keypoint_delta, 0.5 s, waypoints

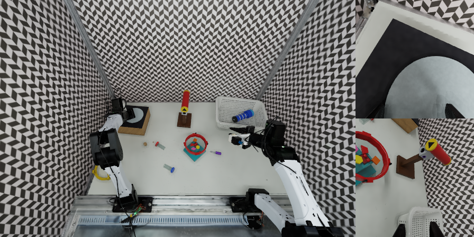R 268 610 396, -65 42 64, 9 -79 61, 27. L -341 765 635, -7 74 67, 95 -16 27, 67. Camera 881, 0 79 62, 100 0 0

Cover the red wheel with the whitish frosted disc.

R500500500500503497500496503 L549501517503499501495501498
